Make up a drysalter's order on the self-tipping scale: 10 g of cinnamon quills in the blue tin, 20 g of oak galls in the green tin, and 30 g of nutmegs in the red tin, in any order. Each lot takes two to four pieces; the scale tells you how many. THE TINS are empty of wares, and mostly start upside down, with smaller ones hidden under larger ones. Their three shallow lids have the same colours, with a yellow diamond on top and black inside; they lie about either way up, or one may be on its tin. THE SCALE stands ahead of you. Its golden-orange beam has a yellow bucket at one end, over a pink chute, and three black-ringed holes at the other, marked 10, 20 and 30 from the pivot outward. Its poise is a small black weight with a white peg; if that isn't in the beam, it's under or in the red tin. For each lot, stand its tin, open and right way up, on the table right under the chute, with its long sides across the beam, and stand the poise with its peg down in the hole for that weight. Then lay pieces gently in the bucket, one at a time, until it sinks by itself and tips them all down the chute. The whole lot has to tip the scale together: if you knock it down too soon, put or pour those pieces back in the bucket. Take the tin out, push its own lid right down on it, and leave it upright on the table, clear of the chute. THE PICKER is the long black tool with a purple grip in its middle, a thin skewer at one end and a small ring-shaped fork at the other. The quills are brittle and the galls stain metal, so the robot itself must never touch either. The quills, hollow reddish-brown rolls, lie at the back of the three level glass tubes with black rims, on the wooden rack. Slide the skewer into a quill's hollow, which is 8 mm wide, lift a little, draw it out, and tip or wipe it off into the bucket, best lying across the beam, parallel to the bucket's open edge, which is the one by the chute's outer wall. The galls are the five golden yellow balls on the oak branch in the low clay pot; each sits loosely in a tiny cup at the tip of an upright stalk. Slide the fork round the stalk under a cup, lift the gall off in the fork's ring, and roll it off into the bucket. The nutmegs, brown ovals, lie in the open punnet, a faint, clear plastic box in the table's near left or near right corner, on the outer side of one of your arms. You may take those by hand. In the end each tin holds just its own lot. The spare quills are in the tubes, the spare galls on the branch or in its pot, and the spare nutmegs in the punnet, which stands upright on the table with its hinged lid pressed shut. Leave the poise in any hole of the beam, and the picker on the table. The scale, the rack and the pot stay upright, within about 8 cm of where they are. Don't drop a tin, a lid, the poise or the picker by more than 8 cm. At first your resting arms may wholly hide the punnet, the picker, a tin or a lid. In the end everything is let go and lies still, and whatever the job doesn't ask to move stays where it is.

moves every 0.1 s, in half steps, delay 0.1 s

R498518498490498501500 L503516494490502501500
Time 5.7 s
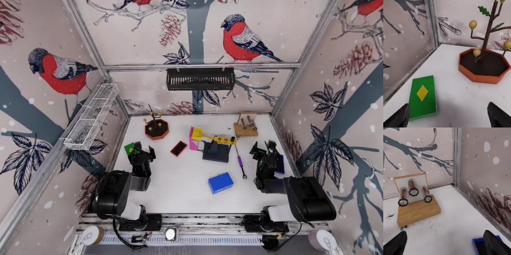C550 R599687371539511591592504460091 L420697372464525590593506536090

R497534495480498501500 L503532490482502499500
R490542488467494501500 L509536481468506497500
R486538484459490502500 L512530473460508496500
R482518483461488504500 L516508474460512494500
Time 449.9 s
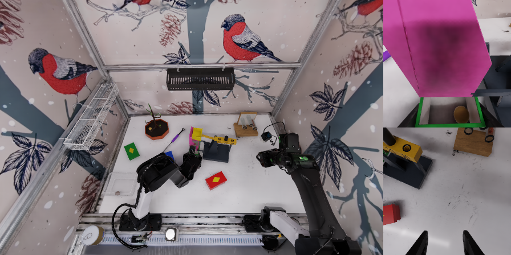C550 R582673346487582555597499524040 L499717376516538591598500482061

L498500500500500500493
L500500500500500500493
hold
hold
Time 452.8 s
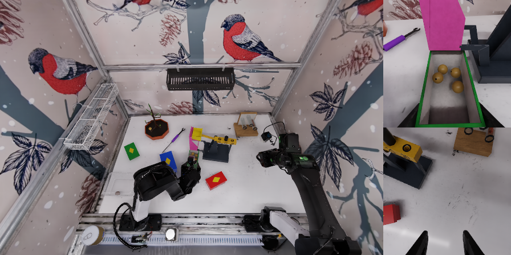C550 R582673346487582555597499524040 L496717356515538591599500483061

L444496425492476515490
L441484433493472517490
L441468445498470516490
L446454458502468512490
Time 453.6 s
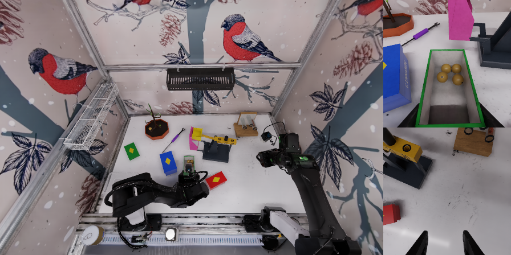C550 R582673346487582555597499524040 L491707342496543590600503503061

L437422541509458507490
L427422568508456503490
L397428594508460501490
L388432603506466499490
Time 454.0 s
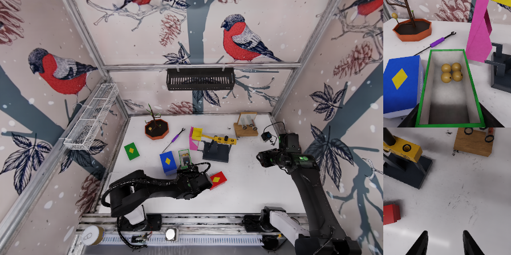C550 R582673346487582555597499524040 L484698352478542588597501524061

L375440595508482499490
L372452584508494499490
L373466564511510506490
L385466556515520506490
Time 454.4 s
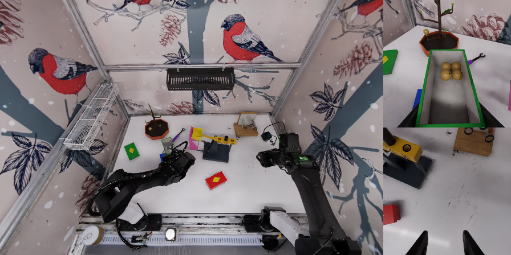C550 R582673346487582555597499524040 L459693366466541585592498538061

L405468545521534509490
L422466539527544512490
L447476531527554512490
L468482526527562512490
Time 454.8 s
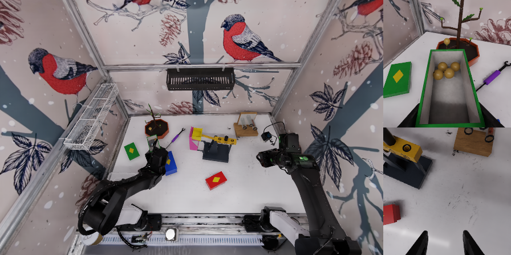C550 R582673346487582555597499524040 L438696370471538588595502530061

L491490523525564506490
L503500521524562502490
L511514520520550499490
L510520516521538497490
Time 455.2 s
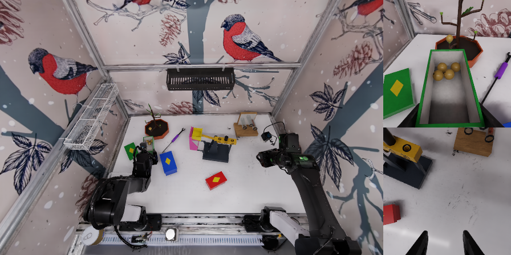C550 R582673346487582555597499524040 L430704372489537592599502511061

L510524512519524497490
L507524507516512498490
L507516505514506500490
L508508503512504500490
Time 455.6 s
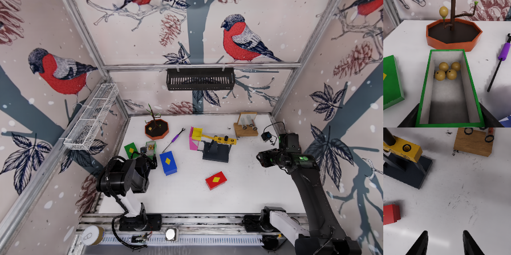C550 R582673346487582555597499524040 L429717372496541591600500504061

L508498501510504499490
L507502495504504501490
L507500493
L507498493
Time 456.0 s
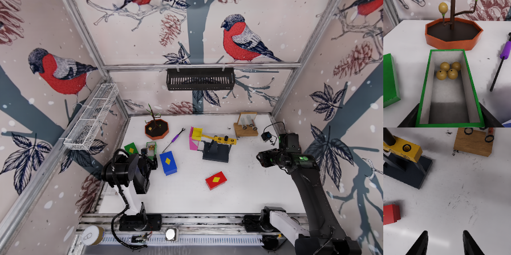C550 R582673346487582555597499524040 L429717372496538592600500504061

L507498493
L507498493
L507498493
L507498493
L507498493
L505498495
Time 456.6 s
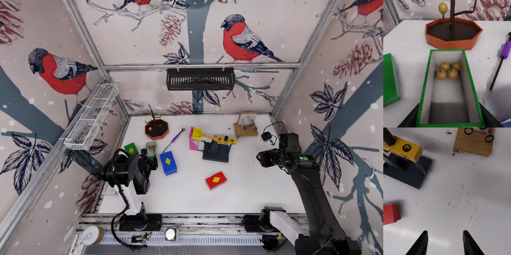C550 R582673346487582555597499524040 L429717372496538592600501504061

L503498496
L502498498
hold
hold
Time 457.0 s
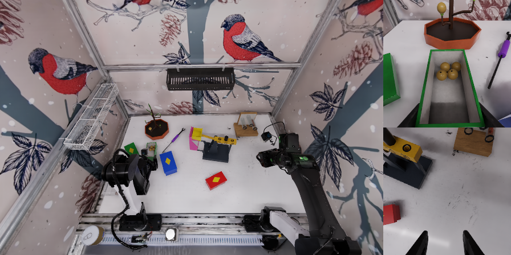C550 R582673346487582555597499524040 L430717371497538592600501503061

hold
hold
hold
hold
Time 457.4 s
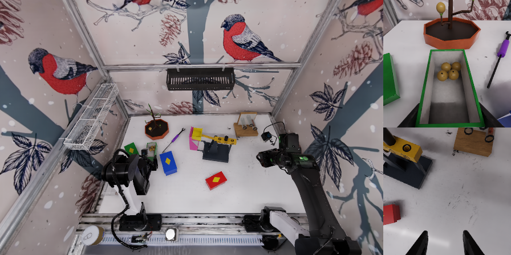C550 R582673346487582555597499524040 L430717371497538592600501503061

hold
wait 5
L500500502500500500519
L500500502500500500519
L498510498494500499514
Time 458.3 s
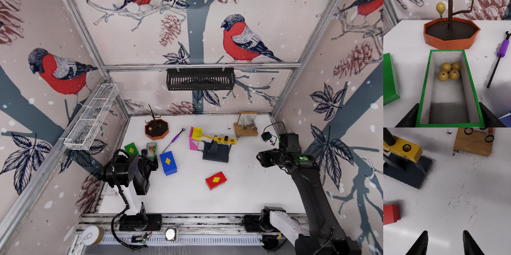C550 R582673346487582555597499524040 L430717371497538592600501503078

L499522492490500499500
L500520484482500497500
L503514478476500497500
L499492480475498494500
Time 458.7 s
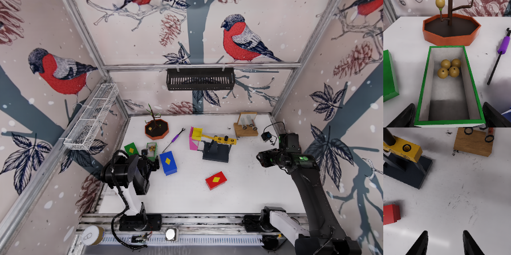C550 R582673346487582555597499524040 L430717370498542591600501502078

L497484479473494492500
L486492484466490487500
L476506486460486484500
L458524486450482485511
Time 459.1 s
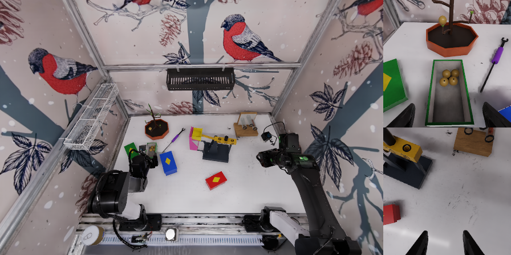C550 R582673346487582555597499524040 L429707371496545589600498505078

L448534484442480483511
L438536483436478483506
L432534480434474480500
L431536476430468480500
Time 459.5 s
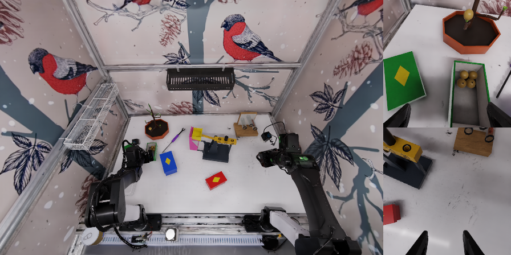C550 R582673346487582555597499524040 L418705373489563577598494518089

L432544470427460477500
L437550473422456479500
L441548475422450482500
L445540486429458486500
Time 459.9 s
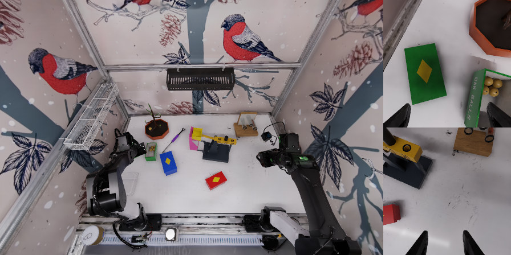C550 R582673346487582555597499524040 L407706377485583554593493537089

L449534490439464489500
L455526489455474491500
L461520492467482493500
L473518488478488497500
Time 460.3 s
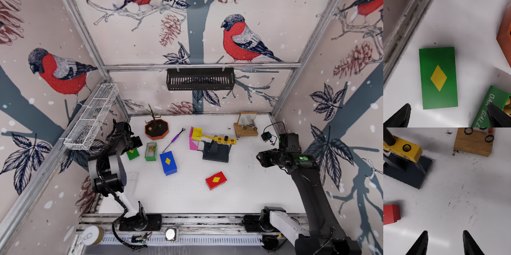C550 R582673346487582555597499524040 L400706381483592535587497549089

L479516491486492498500
L488518488488494498500
L491518491490494499500
L493518491490494501500
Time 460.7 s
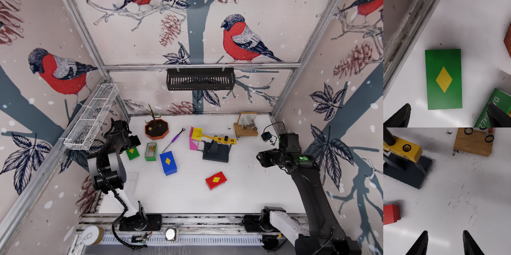C550 R582673346487582555597499524040 L399706381483593533586498551089

L493516491490494501500
L493516491490494501500
L493516491490496501500
L495514493492496501500
L495510493494496499500
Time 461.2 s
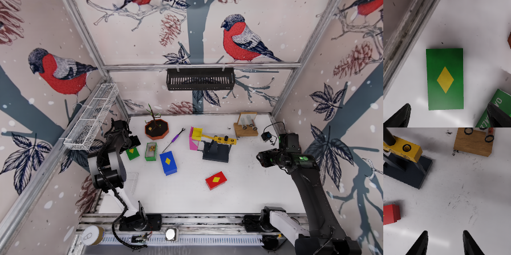C550 R582673346487582555597499524040 L398708381483594530586499552089

L497504495
hold
hold
hold
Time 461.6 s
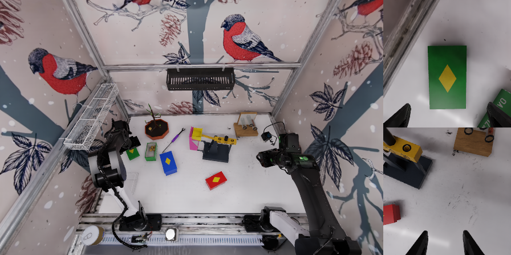C550 R582673346487582555597499524040 L398708380483594528585500553089

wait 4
L499500508504502503500
L496500514506502503500
L490520525508502503500
L485542532510502503500
L483566532506502503500
L484578526502500502500
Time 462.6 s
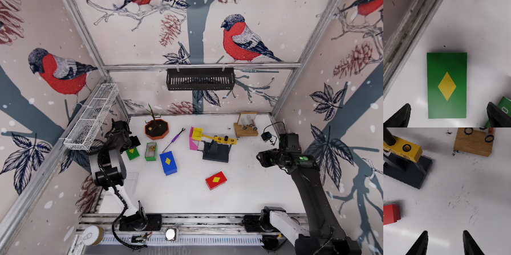C550 R582673346487582555597499524040 L396712384482593531584499553089

L490570513498502500500
L495558503496502499500
L499536496
L501524492
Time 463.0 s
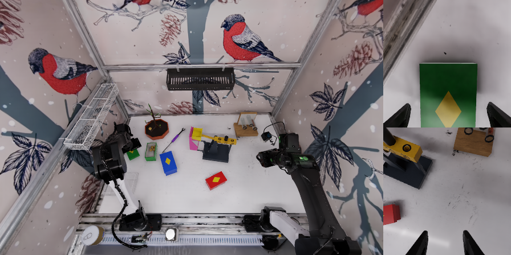C550 R582673346487582555597499524040 L394721386482594530584499554089

L503518492
L503516490
L503514492
L503514490
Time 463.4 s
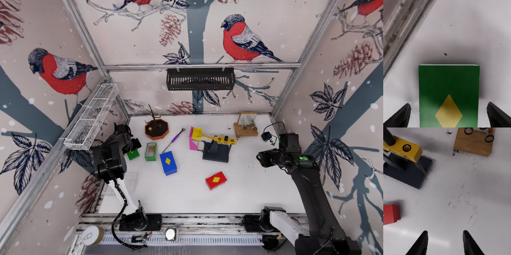C550 R582673346487582555597499524040 L394722386482593530584499554089

L503514490
L506514489
L505512491
L503506496
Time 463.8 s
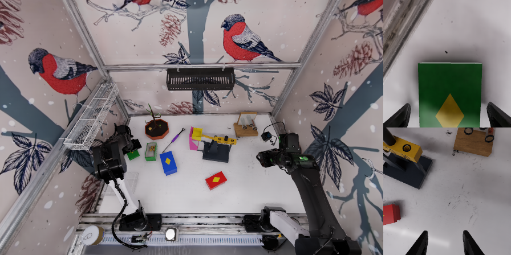C550 R582673346487582555597499524040 L394723385482594529584500554089

hold
hold
hold
hold
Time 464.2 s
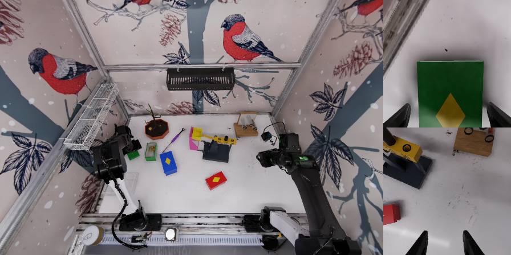C550 R582673346487582555597499524040 L394723385482594530585500553089

hold
L502500500498500498470
L502500500498500498470
L502500500498500498484
L502500500498500500493
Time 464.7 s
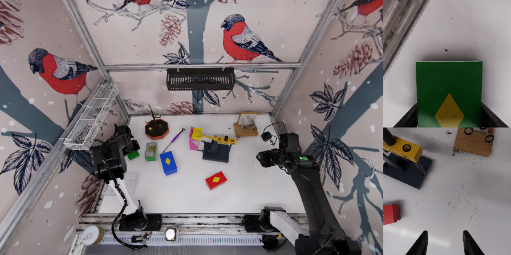C550 R582673346487582555597499524040 L394723385482594530585500553067

L502500500498500500493
L502500500498500500493
hold
hold
hold
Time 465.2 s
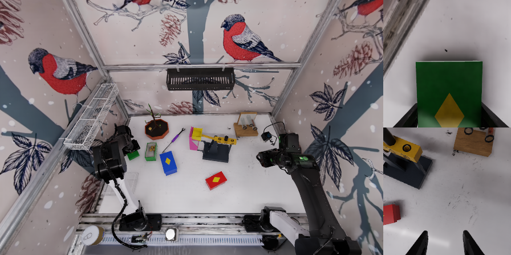C550 R582673346487582555597499524040 L394723385482594529585500553067

hold
L501500494496500497490
L504500486494500497490
L511478483492502497490
L517456482492506497490
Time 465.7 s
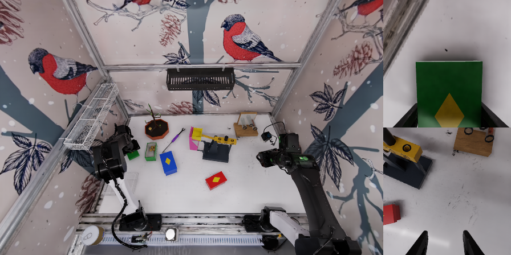C550 R582673346487582555597499524040 L394723384482594528585500553067

L537428481496520497490
L555402482502532498490
L585380486519548495490
L607374487530560490490
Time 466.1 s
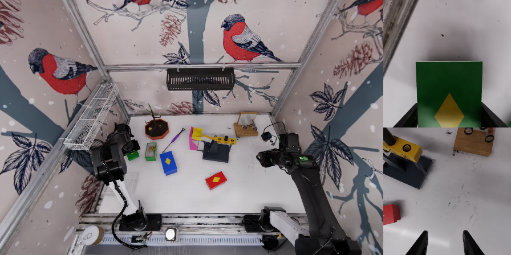C550 R582673346487582555597499524040 L400714381487596526590501544067

L622406480532560487490
L629440476530556486490
L618476479524548487490
L601490487524540491490
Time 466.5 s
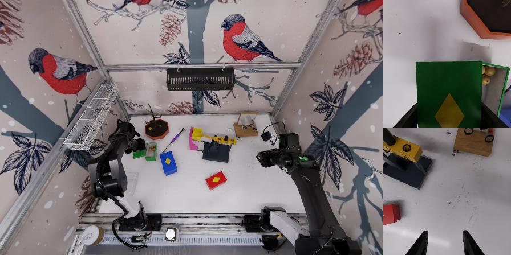C550 R582673346487582555597499524040 L419705375502593537598491517067

L567490496521528493490
L544486500519520497490
L523478507518512499490
L515476508516508498490
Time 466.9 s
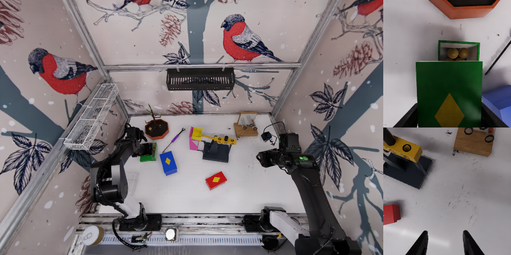C550 R582673346487582555597499524040 L427708372508592538599488507067

L511476508514506498490
L509474509514504498490
L509474509514504498490
L509474509514504500490
L509474509514504500490
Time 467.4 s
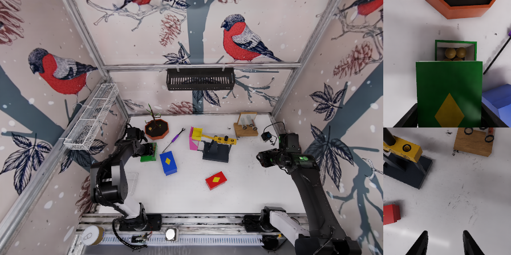C550 R582673346487582555597499524040 L427707372509592539599488506067

L507478509512504500490
L505488509508502499490
L501498504
hold
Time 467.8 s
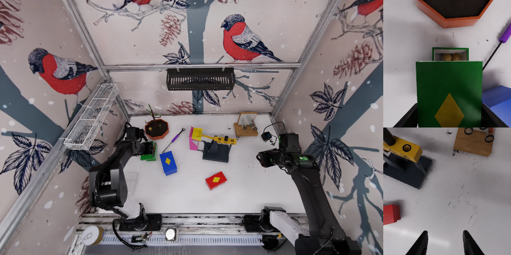C550 R582673346487582555597499524040 L428704374510589544599487504067

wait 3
L499502504
L501502508502500500490
L501510520
L503518533504502501490
L503526533
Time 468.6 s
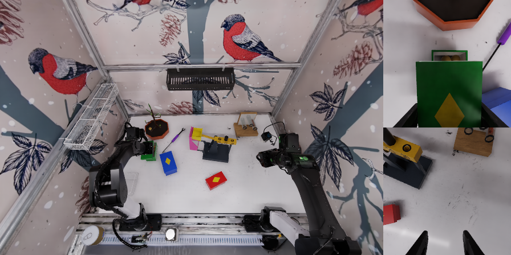C550 R582673346487582555597499524040 L428705375510588546599487503067

L501528533
L500522526500500500490
L499520522
L500516516
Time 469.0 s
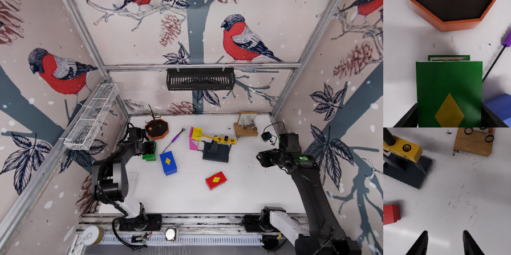C550 R582673346487582555597499524040 L429709377510589545599487502067

L500510512498500500490
L501508508
L499508506
L499506506
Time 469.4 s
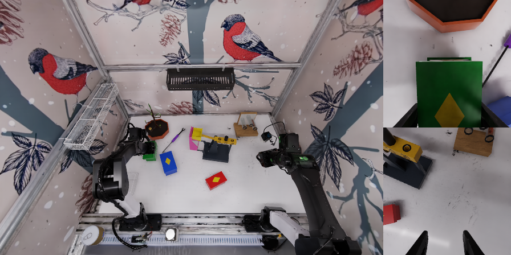C550 R582673346487582555597499524040 L429710378510589545599487502067

L499506506
L499506506
L499504506
L499498506
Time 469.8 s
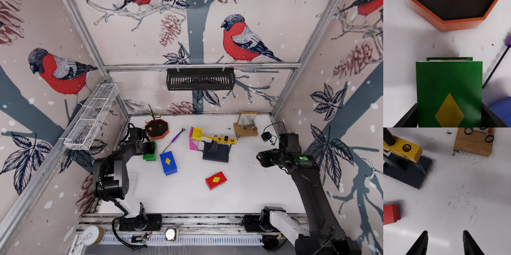C550 R582673346487582555597499524040 L429711379510589544599487502067

hold
hold
hold
L501504496
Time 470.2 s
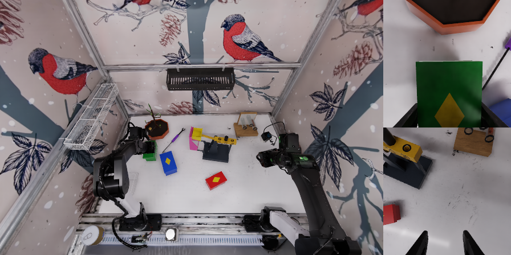C550 R582673346487582555597499524040 L428710379510589544599487502067

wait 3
L502502500
L502502502500498500490
L505502507
L506500511
L510498516
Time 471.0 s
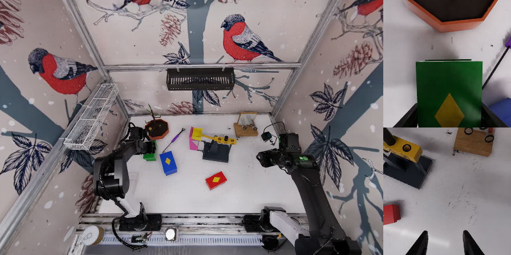C550 R582673346487582555597499524040 L430711379511590543599487502067

L509494520
L506494517
L502494514
L495500509
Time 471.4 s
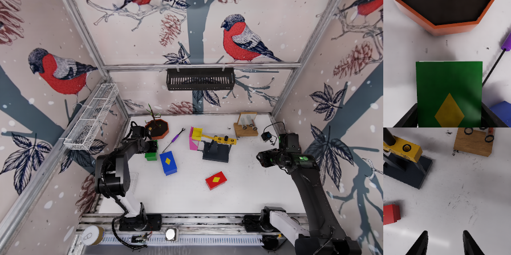C550 R582673346487582555597499524040 L431711381512589543599486501067

L493504507
L490512503497496508490
L486518498494494513490
L486518496489494519490
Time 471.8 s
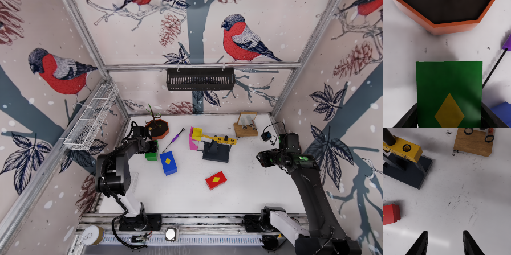C550 R582673346487582555597499524040 L431712381511590542599487502067

L487520494485494520490
L488520496485494520490
L490520497485494518490
L492516499490496513490
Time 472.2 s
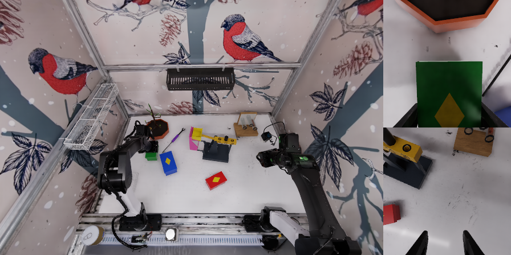C550 R582673346487582555597499524040 L431714381503593537600496502067

L494514501495496509490
L494510501497496506490
L494510501
L496510501
